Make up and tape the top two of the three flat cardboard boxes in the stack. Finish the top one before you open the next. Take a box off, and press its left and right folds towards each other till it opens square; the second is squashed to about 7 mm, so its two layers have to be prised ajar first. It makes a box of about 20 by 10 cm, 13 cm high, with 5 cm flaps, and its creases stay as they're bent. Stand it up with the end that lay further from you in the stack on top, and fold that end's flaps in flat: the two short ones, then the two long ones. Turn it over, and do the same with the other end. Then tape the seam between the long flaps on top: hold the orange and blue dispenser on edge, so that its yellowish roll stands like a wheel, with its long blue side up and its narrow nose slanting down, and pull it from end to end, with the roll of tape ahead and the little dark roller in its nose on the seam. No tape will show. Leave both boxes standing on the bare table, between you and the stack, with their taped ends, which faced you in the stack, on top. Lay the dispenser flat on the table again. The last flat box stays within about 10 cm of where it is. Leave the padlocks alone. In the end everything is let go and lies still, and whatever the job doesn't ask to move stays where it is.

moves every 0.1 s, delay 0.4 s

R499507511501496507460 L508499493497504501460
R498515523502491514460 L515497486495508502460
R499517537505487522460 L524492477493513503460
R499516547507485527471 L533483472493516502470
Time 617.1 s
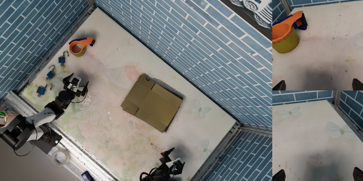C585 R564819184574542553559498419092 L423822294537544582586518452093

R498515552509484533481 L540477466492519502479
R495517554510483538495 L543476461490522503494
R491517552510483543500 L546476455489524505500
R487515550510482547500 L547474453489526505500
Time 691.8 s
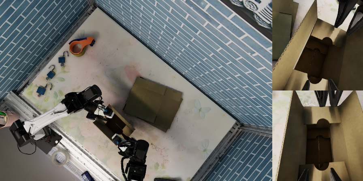C585 R483794213449568553567493574018 L467793237558567453467467412017

R470501484502508497500 L539508524503497505500
R481499494503508497500 L528503516504498503500
R486498499504507497500 L523497512504499500500
R491498502504505497500 L516497507504499500500
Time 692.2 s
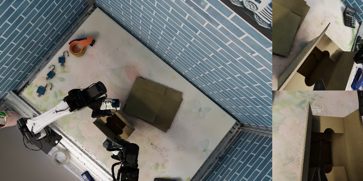C585 R475787209454572552563485576000 L475784242556569455491451413000

R493496503504503498500 L513499505504499500500
R497495505504502498500 L509503503503499501500
R498496506505501497500 L506507502503499502500
R500496506505501497500 L505507501503499502500
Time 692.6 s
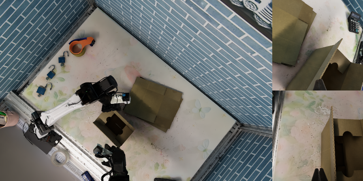C585 R466788203455572552565486575000 L485785248555570455493450414000

R500496507505501497500 L505506501503499502500
R501495507505501497500 L505503501504499501500
R501495508505501497500 L505502501504499500500
R501496508505501497500 L506500501504499500500
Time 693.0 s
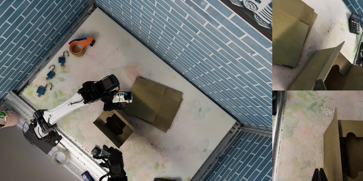C585 R464788202454572552565487575000 L486786249555570455494449414000

R501496508505501497500 L506500501504499500500
R502497507504501497500 L506500501505499500500
R502498505503501498500 L504501501505500500500
R502499503 L503501503504500500500
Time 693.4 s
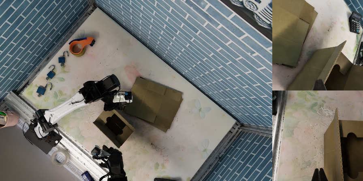C585 R464788202454572553565486575000 L486788249554571454494449414000

L503500504503499499500
L502500504
L502500503
L500500501
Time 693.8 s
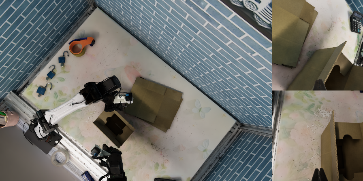C585 R464788203456571556565482574000 L487788248553572455495450414000

hold
hold
hold
hold
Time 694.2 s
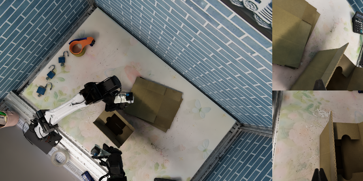C585 R464787204457571556565482573000 L488787249554573457495452412000

R499504502501500500500 L501501501502500496500
R498509505503500500500 L503501502504500492500
R500529506501499499500 L501514502504500492500
R503545506499499498500 L501519502504500492500
R506530508498498500500 L496507496503500493500
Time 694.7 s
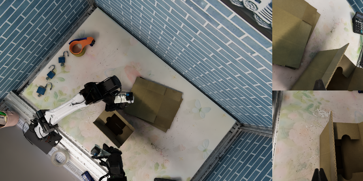C585 R464788204457570556565482573000 L488788250554573457495452412000

R507510512497497502500 L491494491502500495500
R509490517500496503500 L488480487502500495500
R511482518501496502500 L486473483502500495500
R512485518500492501500 L484474479502500495500
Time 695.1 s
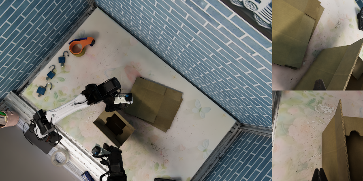C585 R464798203457572554564482575000 L486799249554573457495452412000

R514491517498489501500 L483479476502501496500
R518497522499492501500 L482488477502501497500
R519500524502495501500 L483494480502501496500
R518513516501497501500 L484504485502500497500
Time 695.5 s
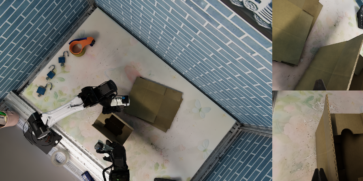C585 R467797208455572553562482576000 L482798245555572458495453412000

R517523511499498502500 L486510488502500497500
R514528506 L490514493502500497500
R509532501497500502500 L493516496502500497500
R504525496496500502500 L496508497501500499500
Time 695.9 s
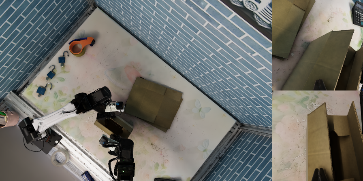C585 R473797215453572551558481579000 L476797238556571458493453412000

R501517495494500502500 L497501497501500500500
R501499490493500502500 L495487497500501502500
R502481488493500501500 L493474496
R504469486494499502500 L491462500500502501500
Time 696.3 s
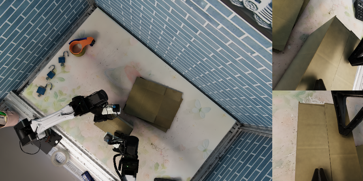C585 R477803217453571552558480579000 L471803236556571458494453412000

R507459488498499502500 L491453504501503497500
R511474485499499504500 L494472530505497500500
R512493481497498507500 L496494554508492503500
R513505480495498509500 L495505570509488505500
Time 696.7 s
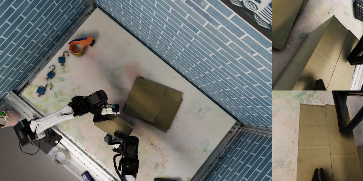C585 R476801216452572551557482580000 L471801235555572457494452413000

R513507480495498510500 L494512574509487507500
R511505480497497510540 L489511571509488507540
R511502481498497510540 L487504570510488505540
R510506482497497511540 L482502570510488505538
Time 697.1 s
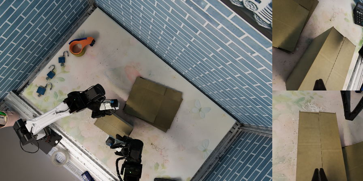C585 R481792214451570553558480579000 L471793245558573464498457410000

R511509483495497512521 L479503571510488506513
R510509483495497513513 L474505570509488507507
R510509483495497513500 L470507569509489507500
R511503485497497512500 L465508567508489508500
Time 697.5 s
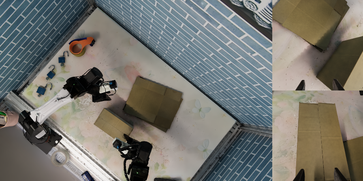C585 R487794211448567552559484579043 L469797269558578479515465408042

R512496487499497512500 L462507566508489508500
R512495487499498512500 L458507564508488508500
R512495488500498512500 L455507562507488509500
R511496487499498512500 L450508560507488509500
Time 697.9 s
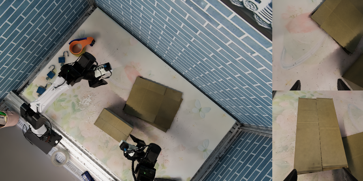C585 R493796208444564552560488579059 L461798292557582495530474408051

R511497486499498513500 L447508559506489509500
R512497486499498513500 L442510555506489510500
R512496486499498514500 L440509553505488510500
R511497486498499513500 L440509547504489510500
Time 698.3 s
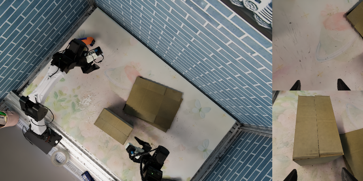C585 R499796205440560553561490579059 L449800313551586509544483412051

R510497486498499513500 L441508543504489510500
R506497486497500512500 L448508533503491508500
R504497486497500511500 L456507525502492507500
R501496489497500510500 L468505517501494505500
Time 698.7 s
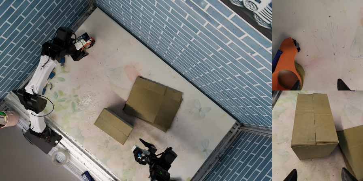C585 R506797203437557554561492579059 L431803332542588521558492419051

R500495492498501509500 L476502513501496504500
R499494495498501509500 L485502508500498503500
R498494496498502509500 L490501506
R497494496497502509500 L493502503
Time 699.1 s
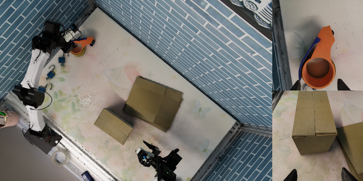C585 R510798200436555553560493580059 L415805343534590529567498426051

R497494497497502509500 L494502501
R497494497497502509500 L494502500
R497494497497502509500 L494502501
R497495497497501509500 L494502501
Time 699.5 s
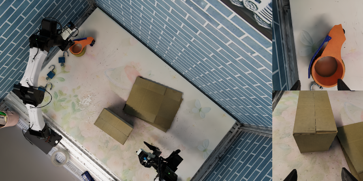C585 R510798199436555553560492580059 L412806346532590530569500427051

R497497497497501507500 L494501501
R497499497497500505500 L495501501
R497499497 L498500500
hold
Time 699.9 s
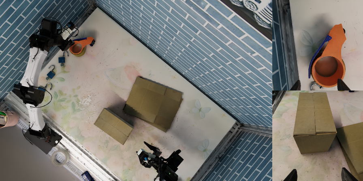C585 R510797199434553554561494579059 L412806346531590530569500427051

hold
hold
hold
hold
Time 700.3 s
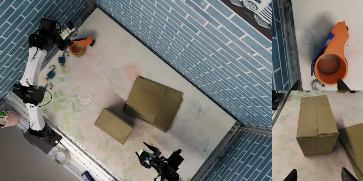C585 R510797198432551553561500579059 L410806346530591530569501428051

L502511506502500500500
L503522513505501499500
L503538514504501498500
L504546514503502498500
L502538512504501498500
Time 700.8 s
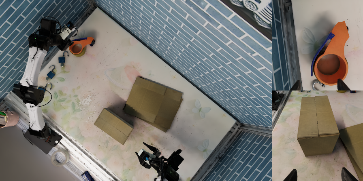C585 R509797198432550553561500579059 L410806346530591530569501428051

L500532510504500499500
L499526506
L499520506
L499513505502500499500
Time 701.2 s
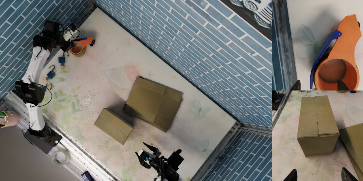C585 R509797198432550553561500579059 L410818347530591529568501427051

L499508503
L499505502
L498504501
L498505500
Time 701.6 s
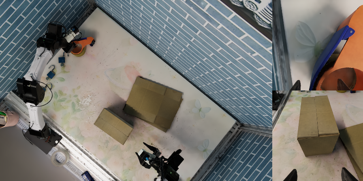C585 R509797198432550553561500579059 L411826348530591529568501427051

L498505499
L498504500
L498502500
L498502501
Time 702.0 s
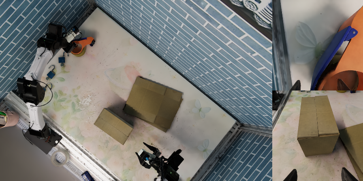C585 R509797198432550553561500579059 L411827348530591530568502427051

L498501500
hold
L501497501
L502496500
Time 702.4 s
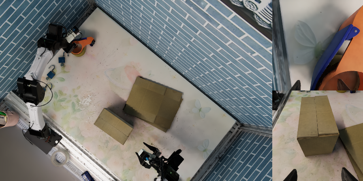C585 R510797198432550553561500579059 L410828348530591530568501427051

L502496500
L502496500
L502497499
L501497499
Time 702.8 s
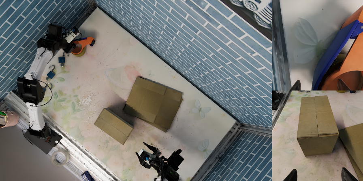C585 R510797198432550553561500579059 L410829348530591530568501427051

L501497500
L502496500
L501496500
L501496500
L501496500
L501496500
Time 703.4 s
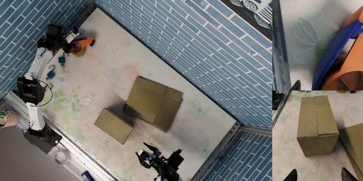C585 R510797198432551553561500579059 L410830348530591530568501427051

L501496500
L501496500
L501496500
L500497500
L500497500
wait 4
L499502498498500501460
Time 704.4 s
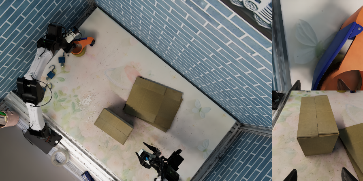C585 R510797198432551553561500579059 L410829348531590530568501427051

L499503496497500501460
L498481494497500501467
L498460494498500501486
L502447497501501501486
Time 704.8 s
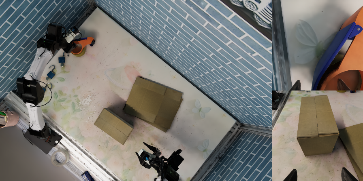C585 R510797198432551553561500579059 L410828348531590530568502427042

L506442500505503502486
L522452498511509507490
L539463495517516512490
L557468487520521514490
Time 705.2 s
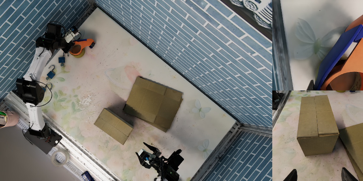C585 R510797198432551553561500579059 L410823347530591528568500427014

L566468483522524513490
L564466482524523512490
L558464484526522511490
L553462483527520510490
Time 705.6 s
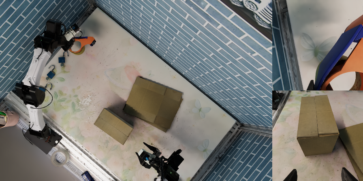C585 R510797198432551553561500579059 L417810346528590534560511421014

L554459481528520508490
L553458477528519507490
L554457474528519506490
L551456471528518505490
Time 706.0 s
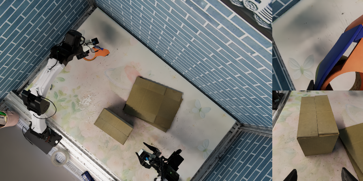C585 R510797198432551553561500579059 L439803335529587541533531411014

L549455469529517504490
L545455466529516502490
R500500501 L543453465529515501490
R499500504501500500500 L540452462529514499490
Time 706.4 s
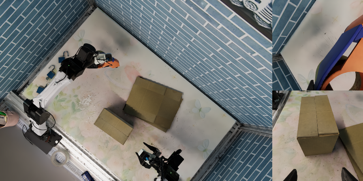C585 R510797198432551553561500579059 L457794322534580549507550414014

R499500507502500499500 L538451459530513497490
R495503506501500501500 L536452453530513496490
R491506504500500503500 L536452450530513495490
R487506504500499505500 L533452447530513493490
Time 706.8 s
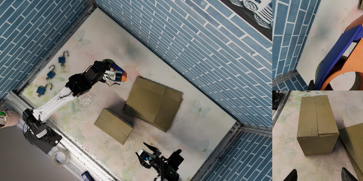C585 R510797198432551553561500579059 L471786305542571556484566427014

R484505505500499506500 L529453444530512492490
R484502508501499506522 L520456442529510491490
R484500509502499506522 L515455441528509489490
R484499509503499507512 L507455441526508487490
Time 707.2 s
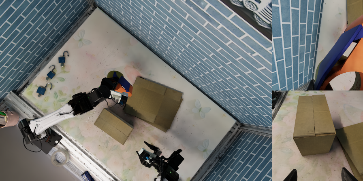C585 R510798199433551554562498579059 L482778285554560560468580449014

R484499509503499507500 L502455442525507485490
R484498509503499507500 L495457443523506484490
R483498509503498507500 L491459444521505484490
R485495510504498506500 L486462448518504484490
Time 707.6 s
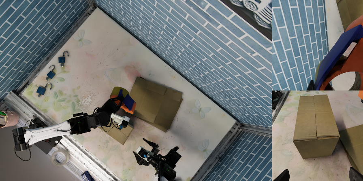C585 R507799201431550553560499580081 L488773260566546559460588476014

R486493511505498506500 L482465451516504483490
R487494508504498506500 L483471464512502484490
R488495505503498506500 L486475473508500486490
R490496503502499506500 L493479485505498488490
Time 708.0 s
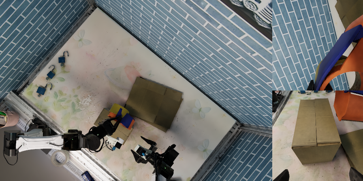C585 R504799204430548553559498580081 L486768237578531554462592501014

R491497501501499506500 L497484489502498489490
R491497501501499505500 L499487496501498491490
R491498500501499505500 L500489500500497492490
R491498500501499505500 L500486502499496491490
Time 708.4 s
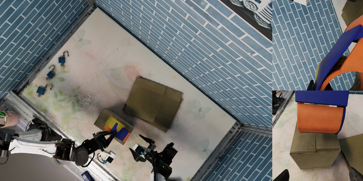C585 R503798205428546553558497581081 L480765222585521549468593517014

R493498500500499504500 L501484502498496491490
R496498500 L501484502498496491490
R498498500 L501484502498496491490
L501484502498496491490
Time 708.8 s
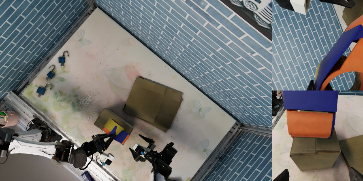C585 R502798206428544553558498581081 L480766219586519547468593520014

L501484502498496491490
L501485502498497491490
L501487501498498492490
L501491501499498494490
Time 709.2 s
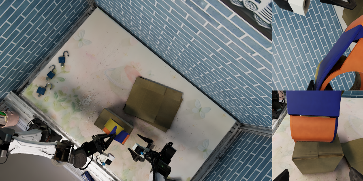C585 R501798206426542553558499582081 L480766219586519548468593520014

L501496500499499497490
hold
L501503499
L501504499
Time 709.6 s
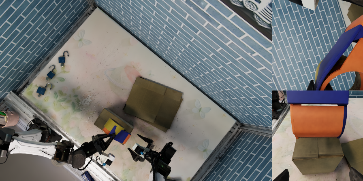C585 R501798206426542553558499582081 L480763220586514550474595519014

L501504499
L501504499
L501503499
L501503499
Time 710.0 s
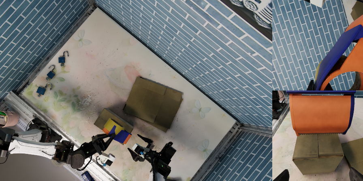C585 R500798206426542553558500582081 L480761220585512551476595518014

L501503499
L501503499
L501503499
L501503499
L501503499
L501503499
L501503500
L501503500
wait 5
R497497507502501499500 L500507500498499497490
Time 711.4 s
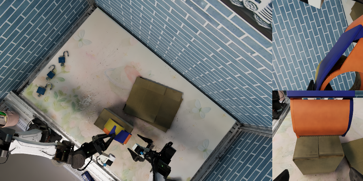C585 R500798206426542553558500582081 L480762220585512551476595518014

R493494513504502498500 L501514500495498494490
R487498518504503497500 L499524501494497492490
R484502518503504496500 L498527500494497491490
R484503516503503497500 L496523501495497491490
R485502515503502498500 L496516502496497491490
R492508511502502499500 L497509503498497491490
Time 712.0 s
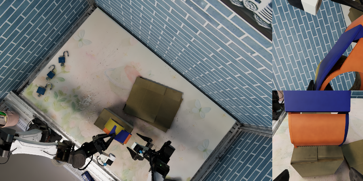C585 R498798208426541553557499582081 L480766220585513551475596516014

R497514506500501501500 L497507503499498493490
R502515503 L497509503500498496490
R503515503 L497512503
R502513501 L497512503
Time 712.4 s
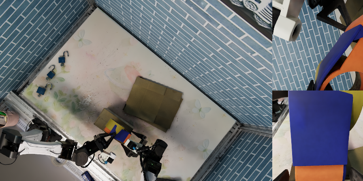C585 R491800211425542552557500582081 L479777219585514551477596513014

R502510500 L496512503
R502511500 L495512503
R502511499 L495513503501498503490
R502511499 L496512503501498503490
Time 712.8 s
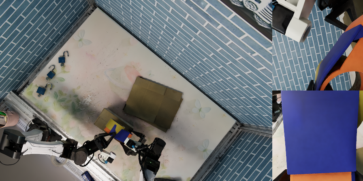C585 R490802212425541552557500582081 L479779220585509551483598512014

R502511499 L496512503502498503490
R503511499 L496512503502498504490
R503511499 L497512503502498504490
R503511499 L497512503502498504490
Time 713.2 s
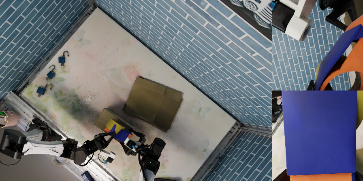C585 R490802212425540552557500582081 L478779220586508551484598511014

R503511499498501498500 L497511503502499504490
R503511499498501497500 L497511503502499504490
R503511499498501497500 L498510503502499505490
R503511499498502497500 L498510502502499505490
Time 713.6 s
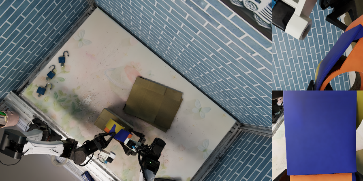C585 R490802212424539553557500582081 L478779220585507551485598511014

R503511499498502497500 L498510502502499505490
R504511499497501497500 L499510502502499505490
R504511499497501496500 L499509502502499505490
R504511498497501496500 L499509502502499505490
